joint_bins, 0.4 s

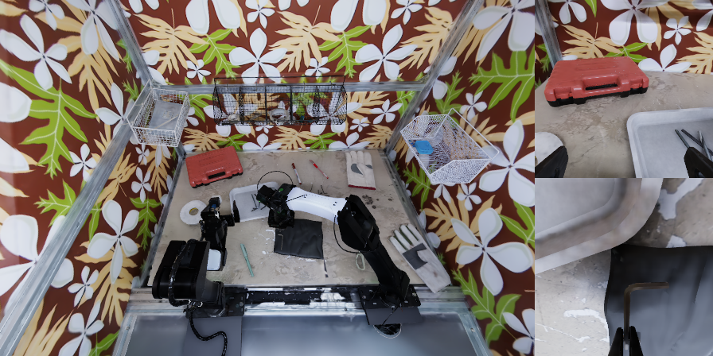R joints 52 134 111 -67 -2 62, 274 55 36, -1 1 -100, -18 -98 -1, 3. L joints -5 85 8 67 -6 -3, 345 290 125, 98 1 -18, 2 -100 3, 94. Camera -118 114 892, 61 -1 -79, -5 -100 -2

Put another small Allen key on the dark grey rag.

128 127 127 129 128 128 0 128 128 128 128 128 128 255
